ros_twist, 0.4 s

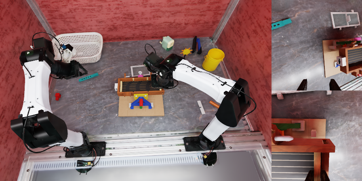R 274 -96 148, 27 -5 -96, -4 -100 4, 8. L 308 283 243, 36 -45 -81, -13 -89 44, 31. Camera -133 34 831, 49 0 -87, -5 -100 -2

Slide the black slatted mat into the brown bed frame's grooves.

right_twist: {linear: {x: -0.001, y: 0.008, z: 0.000}, angular: {x: 0.00, y: 0.00, z: 0.00}}
right_gripper: {position: 0.000}
left_twist: {linear: {x: 0.000, y: 0.000, z: 0.000}, angular: {x: 0.00, y: 0.00, z: 0.00}}
left_gripper: {position: 0.032}
